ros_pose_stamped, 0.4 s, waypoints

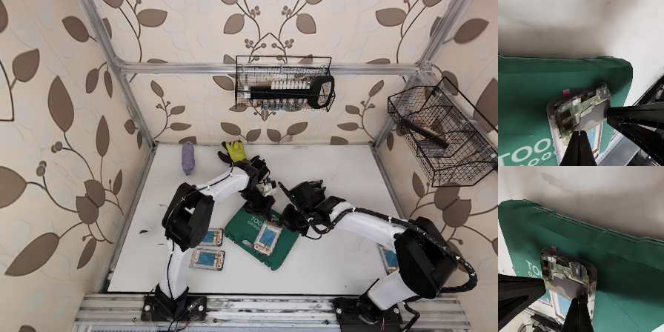R 259 -50 84, 19 48 -86, -40 -76 -51, 0. L 283 0 90, -27 -48 -84, -37 -75 55, 0. Camera -135 62 899, 63 1 -77, 1 -100 -1
right_pose: {position: {x: 0.2586, y: -0.0499, z: 0.0845}, orientation: {x: -0.937, y: 0.223, z: -0.038, w: 0.265}}
right_gripper: {position: 0.0000}
left_pose: {position: {x: 0.2834, y: -0.0001, z: 0.0896}, orientation: {x: 0.932, y: -0.221, z: -0.077, w: 0.277}}
left_gripper: {position: 0.0000}

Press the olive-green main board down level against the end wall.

right_pose: {position: {x: 0.2647, y: -0.0455, z: 0.0774}, orientation: {x: -0.933, y: 0.219, z: -0.058, w: 0.280}}
left_pose: {position: {x: 0.2836, y: 0.0020, z: 0.0697}, orientation: {x: 0.933, y: -0.219, z: -0.070, w: 0.277}}
